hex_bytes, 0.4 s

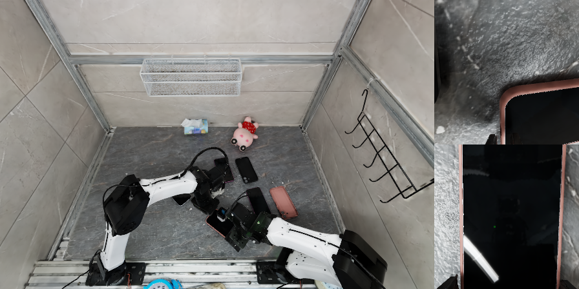R 75 861 253, -27 94 21, 61 0 79, 71. L -32 859 336, 17 97 -16, 78 -23 -58, 12. Camera 888, 0 77 64, 100 0 0

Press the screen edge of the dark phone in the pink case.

7F98098148007FE80239A800800800800800800E0A
